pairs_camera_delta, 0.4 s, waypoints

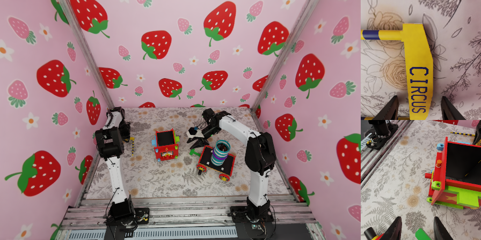R 57 137 815, -77 60 23, -37 -70 61, 41. L -368 125 1021, 0 67 74, -19 -73 66, 52. Camera 863, 1 -67 -74

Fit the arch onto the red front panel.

R: position x=+0 y=+0 z=+0 grip=+1 | L: position x=+0 y=+0 z=+0 rotation rx=+0.0 ry=-0.1 rz=+0.1 grip=-40
